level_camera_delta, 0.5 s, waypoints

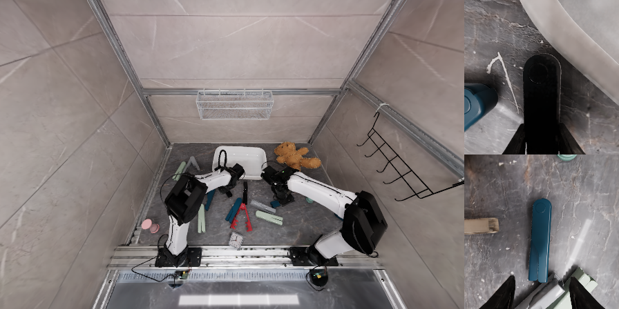R 266 700 291, 32 94 11, 35 -1 -94, 55. L -46 777 390, -21 94 27, 82 1 57, 29. Camera 801, 0 76 64, 100 0 0

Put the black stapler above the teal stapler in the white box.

R500500500500500500499 L495457478499503499471
